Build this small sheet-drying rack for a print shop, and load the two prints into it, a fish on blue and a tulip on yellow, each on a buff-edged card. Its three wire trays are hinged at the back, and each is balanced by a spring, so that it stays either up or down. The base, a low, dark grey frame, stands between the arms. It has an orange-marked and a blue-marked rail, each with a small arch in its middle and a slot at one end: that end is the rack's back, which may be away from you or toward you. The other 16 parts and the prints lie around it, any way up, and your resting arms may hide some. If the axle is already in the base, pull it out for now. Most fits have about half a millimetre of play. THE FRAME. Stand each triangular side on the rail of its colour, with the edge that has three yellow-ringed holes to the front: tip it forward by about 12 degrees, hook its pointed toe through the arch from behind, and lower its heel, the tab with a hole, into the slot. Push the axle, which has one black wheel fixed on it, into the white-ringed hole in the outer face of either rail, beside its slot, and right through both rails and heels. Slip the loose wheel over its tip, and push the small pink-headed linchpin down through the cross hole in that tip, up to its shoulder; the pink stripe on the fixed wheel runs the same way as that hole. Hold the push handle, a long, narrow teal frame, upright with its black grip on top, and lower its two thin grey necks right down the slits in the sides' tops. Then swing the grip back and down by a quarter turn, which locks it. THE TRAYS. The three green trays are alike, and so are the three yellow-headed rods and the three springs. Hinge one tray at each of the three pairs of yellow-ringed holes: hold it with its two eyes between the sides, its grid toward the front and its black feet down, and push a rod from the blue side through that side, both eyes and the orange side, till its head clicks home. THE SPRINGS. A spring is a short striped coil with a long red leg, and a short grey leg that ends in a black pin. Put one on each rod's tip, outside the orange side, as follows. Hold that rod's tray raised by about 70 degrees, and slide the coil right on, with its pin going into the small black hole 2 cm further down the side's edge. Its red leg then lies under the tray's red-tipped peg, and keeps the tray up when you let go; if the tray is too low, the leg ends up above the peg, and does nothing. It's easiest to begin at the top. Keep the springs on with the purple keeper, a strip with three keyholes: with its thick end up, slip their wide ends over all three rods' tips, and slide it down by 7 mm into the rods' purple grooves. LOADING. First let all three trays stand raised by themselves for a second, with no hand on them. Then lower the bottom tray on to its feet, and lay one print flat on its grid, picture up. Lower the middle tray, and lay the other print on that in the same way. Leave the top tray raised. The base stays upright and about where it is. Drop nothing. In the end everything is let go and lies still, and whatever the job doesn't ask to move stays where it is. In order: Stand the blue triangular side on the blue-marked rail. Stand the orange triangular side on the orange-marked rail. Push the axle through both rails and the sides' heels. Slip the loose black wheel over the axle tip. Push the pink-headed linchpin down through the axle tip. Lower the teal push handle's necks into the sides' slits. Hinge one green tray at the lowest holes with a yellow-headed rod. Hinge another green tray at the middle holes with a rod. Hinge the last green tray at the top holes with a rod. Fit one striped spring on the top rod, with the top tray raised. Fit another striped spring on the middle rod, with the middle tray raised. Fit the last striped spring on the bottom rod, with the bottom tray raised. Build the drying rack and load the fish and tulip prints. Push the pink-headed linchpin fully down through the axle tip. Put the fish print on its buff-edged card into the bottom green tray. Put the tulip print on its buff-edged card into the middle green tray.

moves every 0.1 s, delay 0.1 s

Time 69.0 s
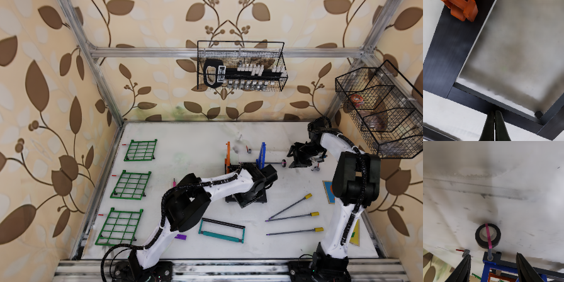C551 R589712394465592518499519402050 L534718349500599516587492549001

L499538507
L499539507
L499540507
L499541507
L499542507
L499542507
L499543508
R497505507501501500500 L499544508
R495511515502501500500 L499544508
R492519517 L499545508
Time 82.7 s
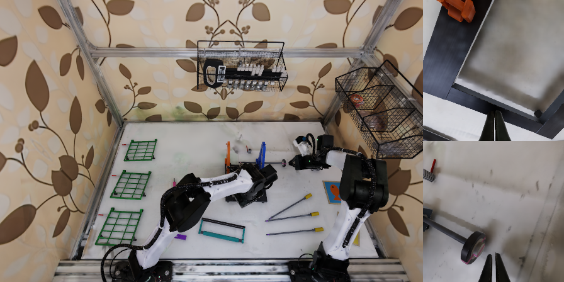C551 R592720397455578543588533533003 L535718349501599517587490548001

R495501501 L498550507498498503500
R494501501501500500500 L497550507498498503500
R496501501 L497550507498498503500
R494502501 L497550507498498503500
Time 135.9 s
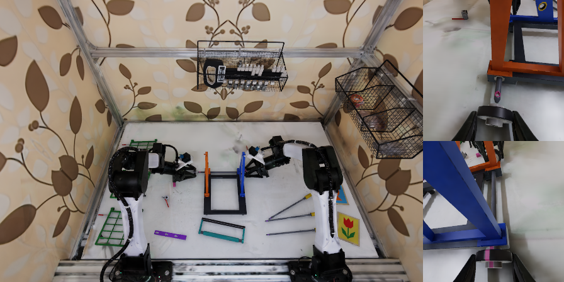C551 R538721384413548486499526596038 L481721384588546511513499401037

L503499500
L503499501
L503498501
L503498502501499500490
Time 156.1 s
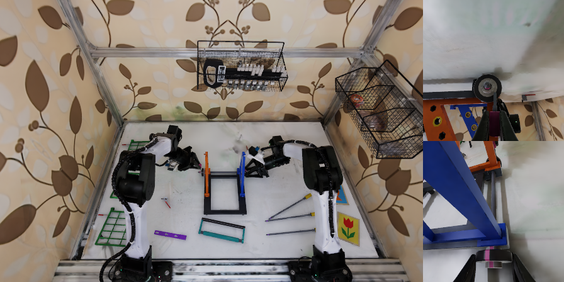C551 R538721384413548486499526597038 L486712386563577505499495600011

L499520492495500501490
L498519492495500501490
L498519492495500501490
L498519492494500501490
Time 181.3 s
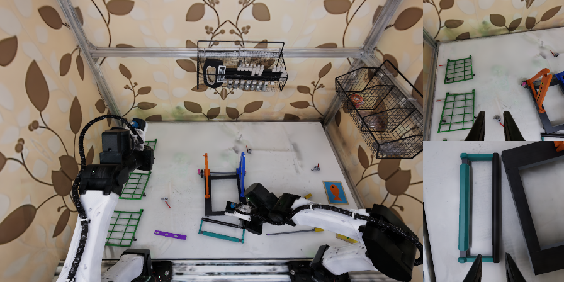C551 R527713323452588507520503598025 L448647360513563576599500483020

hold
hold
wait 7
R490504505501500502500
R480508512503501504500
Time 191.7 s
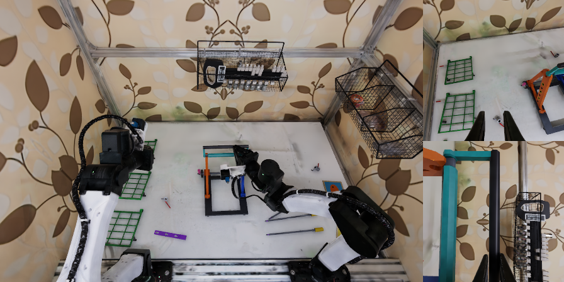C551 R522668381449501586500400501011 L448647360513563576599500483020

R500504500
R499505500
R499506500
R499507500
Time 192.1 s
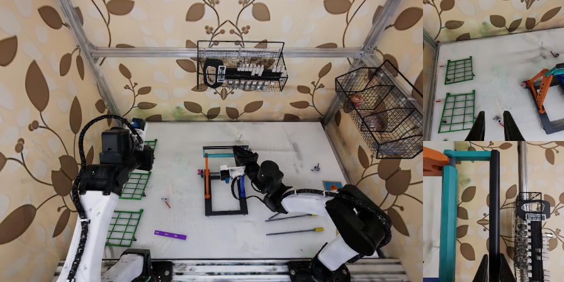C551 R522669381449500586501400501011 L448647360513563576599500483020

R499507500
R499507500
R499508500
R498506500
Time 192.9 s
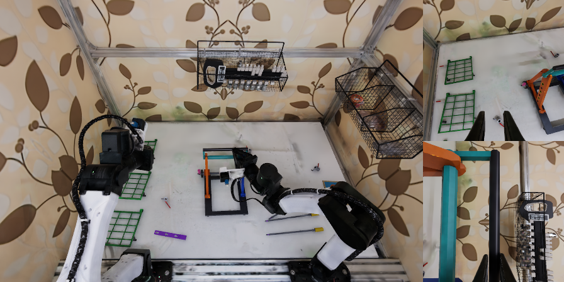C551 R522672381449499586501400500011 L448647360513563576599500483020

R499503500
R499503500
R500503500
R500503500
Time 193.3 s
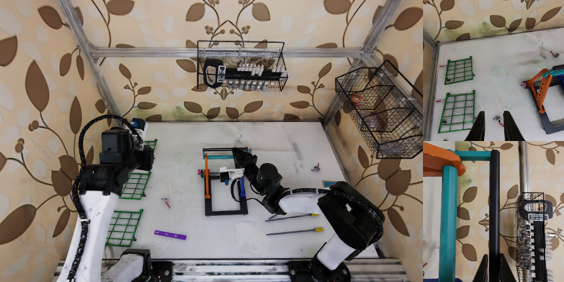C551 R522672381449499586501400499011 L448647360513563576599500483020

R500503500
R500503500
R501503501
R501503501
R500502500
R499502500
R500502500
R500502500
R500502500
R500502500
R500502500
R500502500
R500502500
R500502500
R500502500
R500502500
R500502500
R499503500
R499504499499500498490
R499504500
R500504500
R500504500
R500504500
R500504500
R500504500
R500504500
R500504500
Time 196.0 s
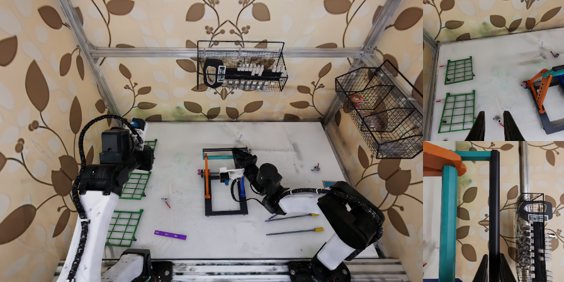C551 R522672381449499586501400499011 L448647360513563576599500483020

R499504500
R499503500
R499503500
R499503500
R499503500
R499503500
R499503500
R500503503499500500509
R500503506
R501502508
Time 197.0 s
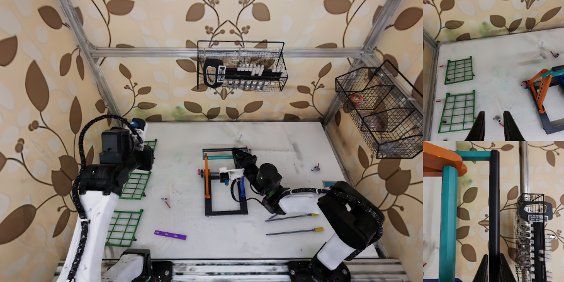C551 R521672381449499586500400499011 L448647360513563576599500483020

R501504510498500500500
R501506510
R502509512497501499500
R502509511
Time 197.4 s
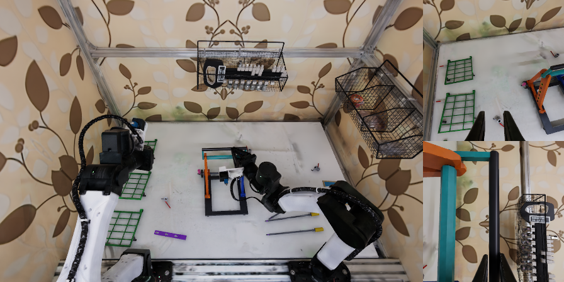C551 R521672383448500586501400501012 L448647360513563576599500483020

R502512510494501498500
R502515509491500497500
R502518509489500497500
R502520508487500496500
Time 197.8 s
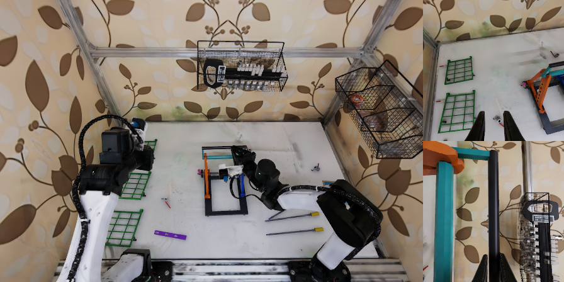C551 R521673385449503586501400505012 L448647360513563576599500483020

R503523506480500496509
R503525506474499495500
R504526505470499495500
R504525503468499496500
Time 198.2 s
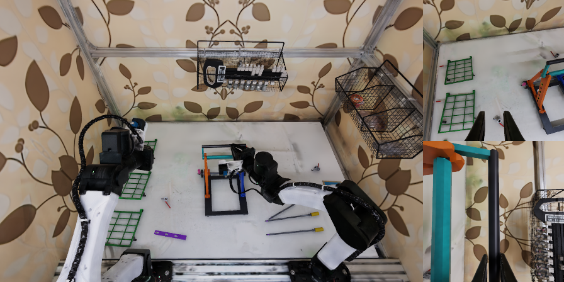C551 R521674388449519584500402521013 L448647360513563576599500483020

R504525501468499497500
R504524499468499497500
R505524498468499497500
R503523497468498498500
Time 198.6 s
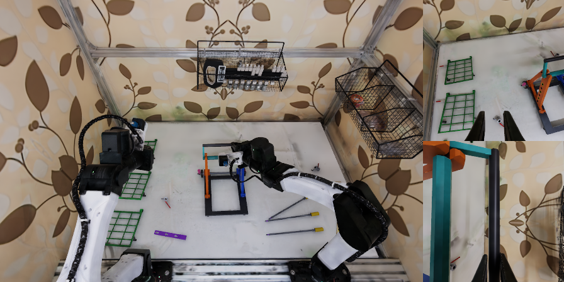C551 R522676390451542577498412547013 L448647360513563576599500483020

R500523496468497499500
R500522494469497499500
R500521492469497500500
R500520491469497500500
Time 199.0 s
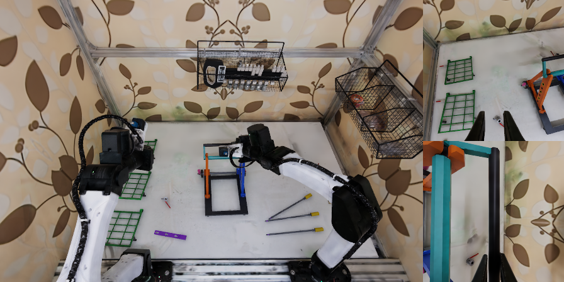C551 R522679392452561563497427569013 L448647360513563576599500483020

R500520490468497500500
R500519489468497500500
R500518487468497500500
R501517486468497501500
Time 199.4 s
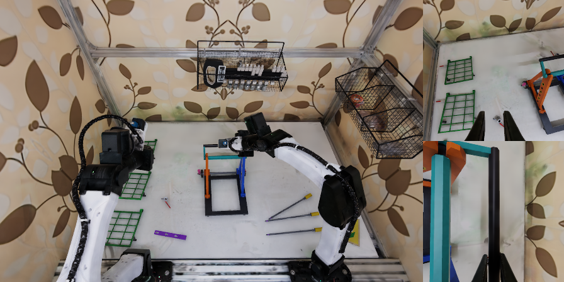C551 R522682394453576544497448586013 L448647360513563576599500483020

R500513488474498501500
R500509490480498502500
R499506492485498502500
R499503495488498502500
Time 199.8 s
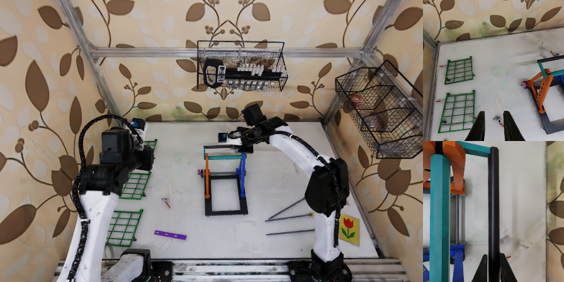C551 R522685394454584528497467594013 L448647360513563576599500483020

R497501498489498503500
R498501498492498503500
R498500498495498503500
R498499498498498503500
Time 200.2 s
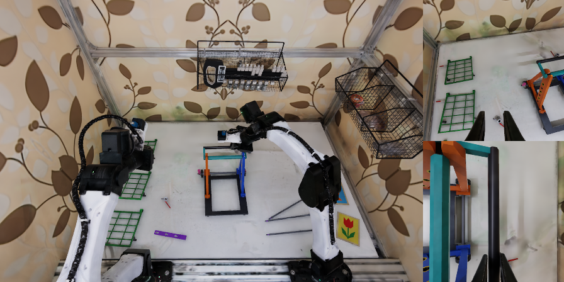C551 R522685394454586522497473596013 L448647360513563576599500483020

R497498498498498503500
R497498499499498503500
R497498499499499503500
R497498499499498503500
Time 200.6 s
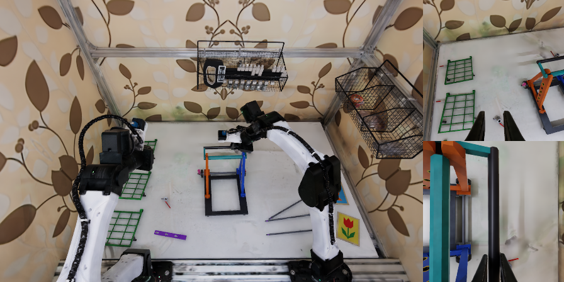C551 R522685394454586522497473596013 L448647360513563576599500483020

R497498499
R497498499
R498498499
R500498500
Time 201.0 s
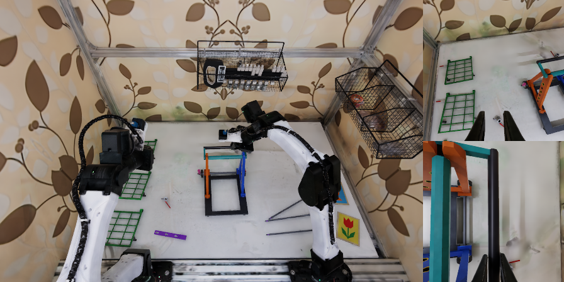C551 R522685394452585520497475597013 L448647360513563576599500483020

R499498500
hold
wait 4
R500499500500500500514
R500500499500500500509
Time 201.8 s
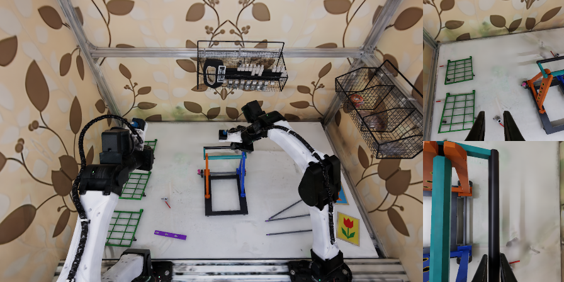C551 R522685393451585519496476597018 L448647360513563576599500483020

hold
R499499504
R500499504
R500499504
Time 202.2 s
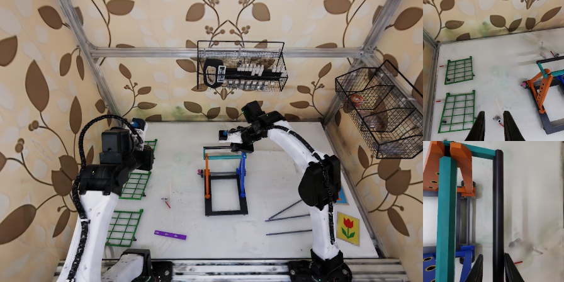C551 R522685393451585518496477597022 L448647360513563576599500483020

R500499504
R500499504
R500499504
R500499504
R500499503
R500499503
R500499503
R500500503
R500500503
R500500502
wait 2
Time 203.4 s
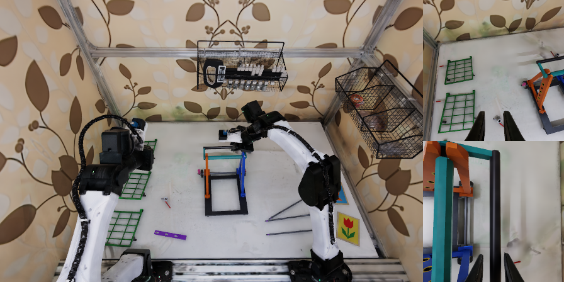C551 R521685394451585520496475597022 L448647360513563576599500483020

hold
hold
hold
hold
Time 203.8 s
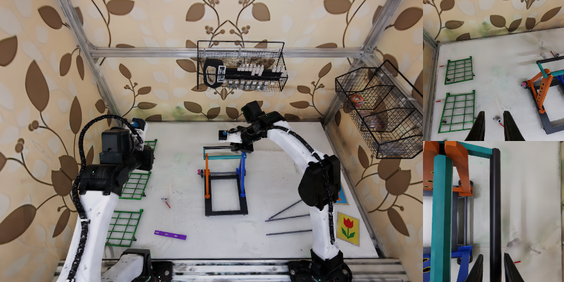C551 R522686394452585520496475597022 L448647360513564576599500483019

hold
R506493494497501500500 L495503510497500501495
R512487487494502499500 L491506521494499503495
R520478478488511501500 L481513540491497504500
R525468472483520503500 L475517550489497505500
R528468458474531505500 L467528556486496504500
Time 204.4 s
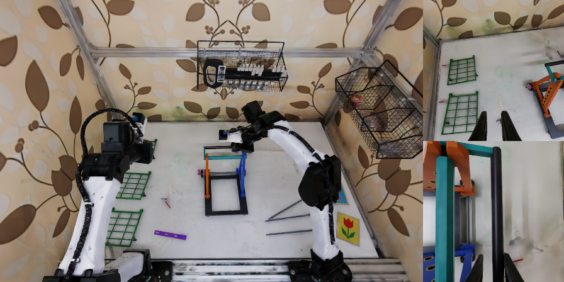C551 R523683392452585520503479598022 L443651371508571570599501487015

R531475444466540506500 L464529556487497504500
R528487439463543506500 L462532552488497503500
R526495440462545505500 L462537549488498502500
R524498443463545504506 L461544543487498501500
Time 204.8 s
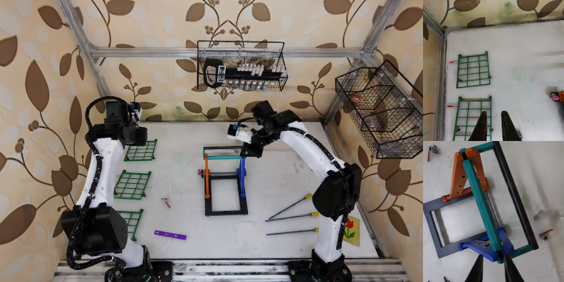C551 R532677375456589511540509591022 L429663390502580560600503494015

R523499443464545503506 L460548539487498501500
R523499442465545502500 L459553533487498500500
R523499441466545501500 L459555529487498499500
R523500441467545499500 L459558524487498498500
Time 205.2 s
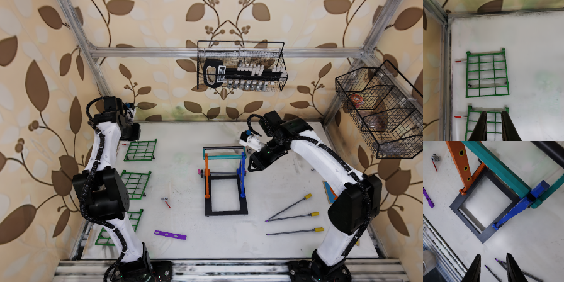C551 R539677358460591501574532559027 L415680403498587549600503499015

R523502441467546498500 L459561520487498498500
R523504441467546497500 L464559512488499497500
R523507440467546496500 L468555508489499497500
R523508440467546494500 L476545503491500496500
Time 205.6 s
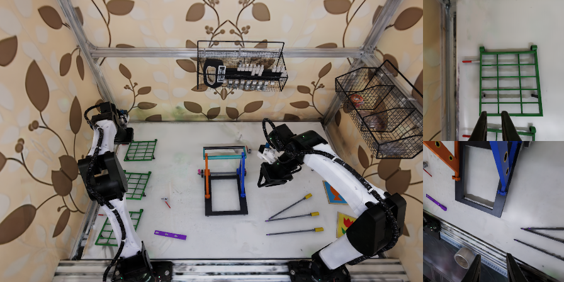C551 R547679341462592492592539511027 L401699409497592538600502503015

R523509441468546493500 L482535501493500496500
R523511441468546491500 L492521498495500497500
R523512441468546490500 L499511497496501497500
R523514441468546489500 L503505496497501497500
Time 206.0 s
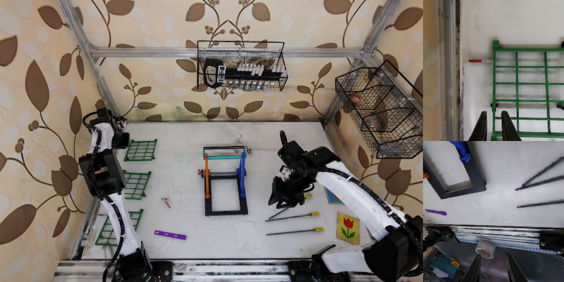C551 R555683325465592484588527462027 L395707410497594535600501505015

R523515441468546488500 L503504496497501497500
R523516442469546486500 L504507495497501497500
R523517444469546485500 L504507495497501497500
R524520453474539486500 L503507496497501497500
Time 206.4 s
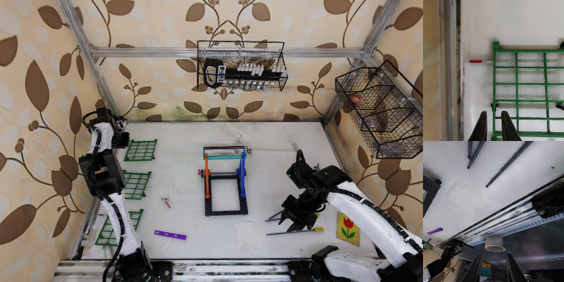C551 R563690307467591476561501421027 L396707410499594534600500504015

R524524460479533488500 L502506496497501498500
R532525499492522493500 L501504497
R540526534504512496500 L500501498
R553524552510507497500
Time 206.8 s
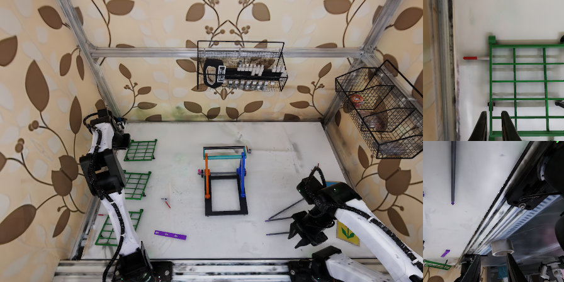C551 R573697309465592481534494406027 L397708410501595532600498503015

R560526551511502496500 L498498500
R568526537509501496500 L499498501
R571524526508501495500 L499498501
R567522511504502496500
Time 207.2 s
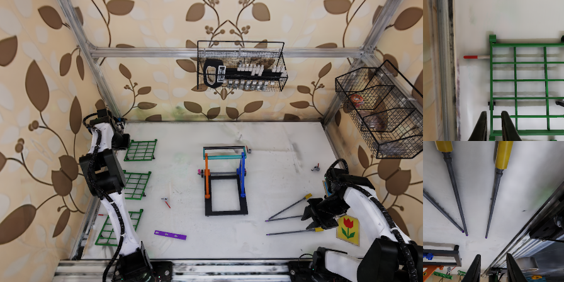C551 R591705322466594492521500402027 L396708409500595532600498504015

R560519501502503497500
R545513494500504499500
R533508491498506501500
R517503492498503502500
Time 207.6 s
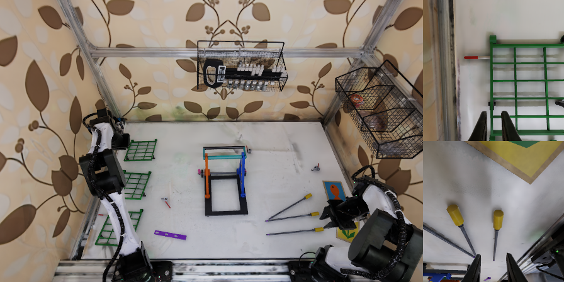C551 R608711323468595498509501400027 L396708410500595532600498504015

R508500494497500502500
R502498496498498502500
R501498496497498502500
R501497496497498502500
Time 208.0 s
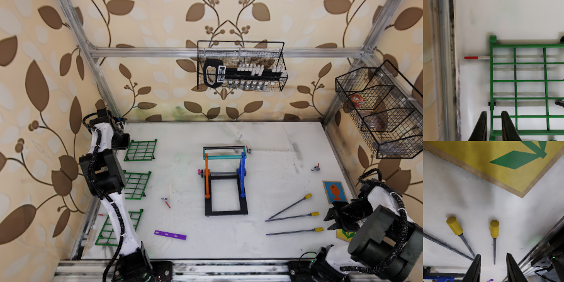C551 R609711323468595499509502400027 L396708410500595532600498504015

R500497496497498502500
R499497496497499502500
R498498495498499502500
R498499495498500502500
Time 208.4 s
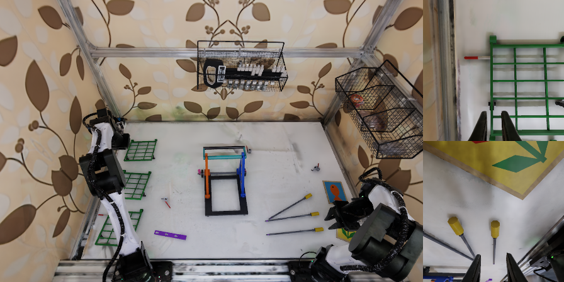C551 R609711322467595497510500401027 L396708410500595532600498504015

R498499497
R499500499
R499500500
hold
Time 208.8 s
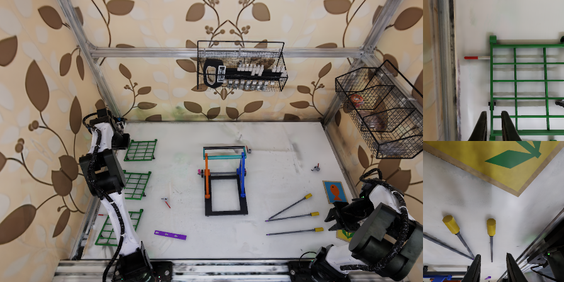C551 R609711321466594496510499401027 L396708410500595532600498504015

hold
R501511508503501498500 L497507506502500501500
R502521516506503496500 L495514512504499501500
R496533514505503496500 L496525515503499501500
R490539509504502498500 L499536515
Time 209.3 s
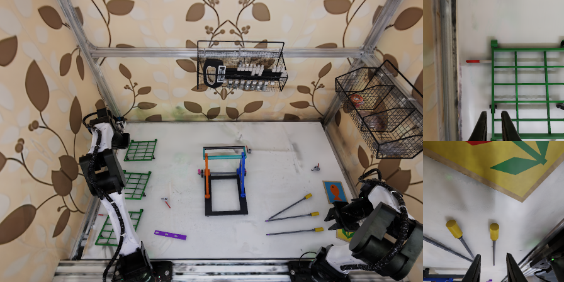C551 R609715323469595498509501400027 L395709412499594535600500503015

R486533501501501501500 L502538509498500499500
R486525497499500502500 L503533504497500499500
R491515499 L502519501
R494509501 L502508502
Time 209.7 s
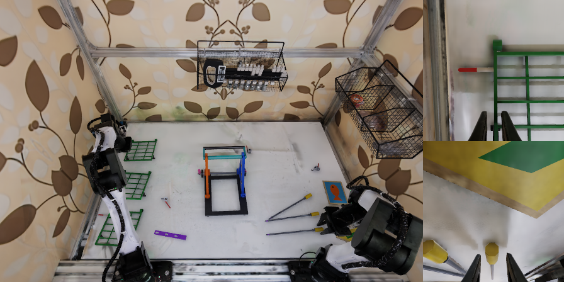C551 R605723321467594495511498401027 L395719413500595533600499503015

R497505502 L502504502
R496504501 L502504501
R496504500 L502505501
R496504500 L502505501
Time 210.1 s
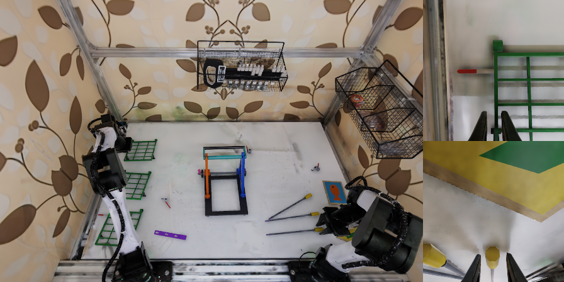C551 R605723321468594495510499401027 L394719414500594533600499503015

R496503500 L502505500
R497502501 L503505499
R498501501 L503505498
L502504498
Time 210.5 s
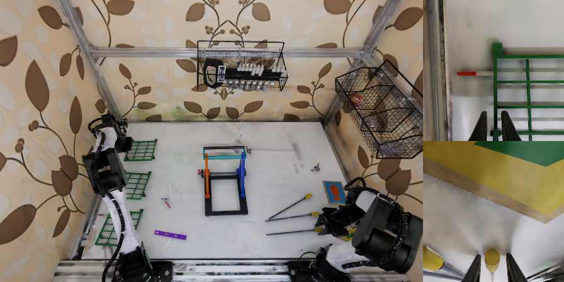C551 R604724322467594496510499400027 L395719414500594533600499504015

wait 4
R500498499
R500497499
R500497500
R500497500
R500497500
R500497500
R500497500500500500473
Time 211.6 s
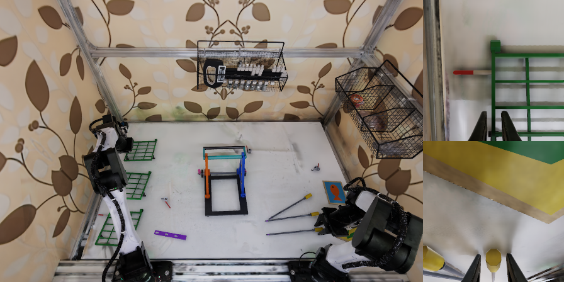C551 R604724322467594496510499400027 L395720414500594533600499504015

R500497500500500500473
R501498501500500500488
R501498501500500500488
R502498502500500500488
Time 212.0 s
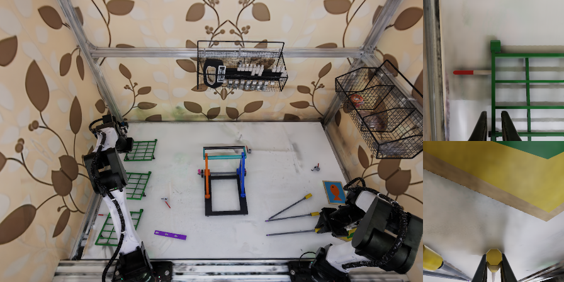C551 R604724321466594496510499400013 L395720414500594533600499504015

R502498502
R501499502
hold
hold
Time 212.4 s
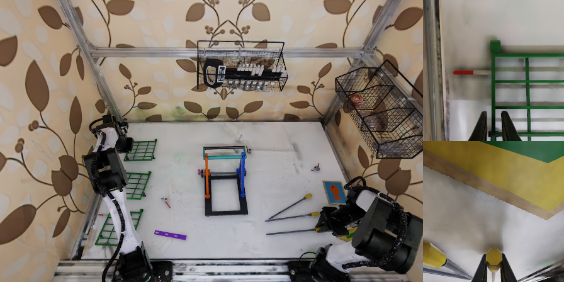C551 R604723322467594496510499400013 L395720414500594533600499504015

hold
L500500500500500500484
L500500500500500500484
hold
hold
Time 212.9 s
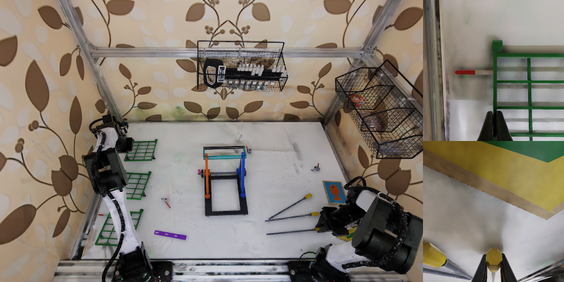C551 R604723322466594495510499400013 L395720414500594533600499504003

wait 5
R496490494498501502490 L502493494497499499497
R492479489495501504490 L505486487494499497497
R497467505502504501490 L512470488494495496497
R502459522510506498490 L518456491495492495497
R510457559529508493490 L538447498499487493497
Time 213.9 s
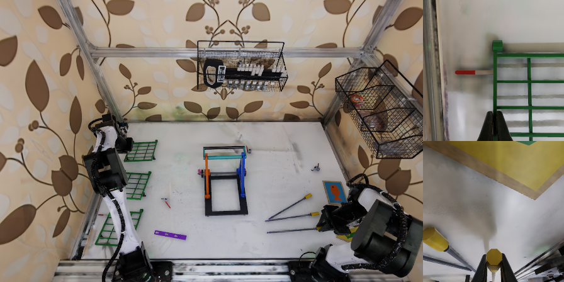C551 R604716324467594498507501400013 L397716411501596528600496507003

R514459587544510490490 L557444500500485492497
R510468599551508492490 L573445493499484491497
R507474603555505494490 L577436490501484492497
R497479590553502498490 L573429485502483492497
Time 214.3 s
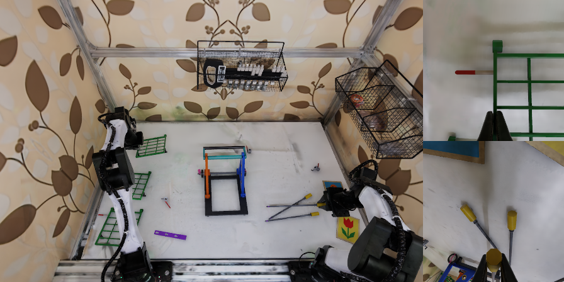C551 R605707347474589537503539408013 L418709412506597523598490518003

R489477578551499500490 L568430478502482492497
R482468565549496502490 L565437470500482492497
R479459557548494502490 L564444464497482492497
R478458544543493502490 L561446459496481492497
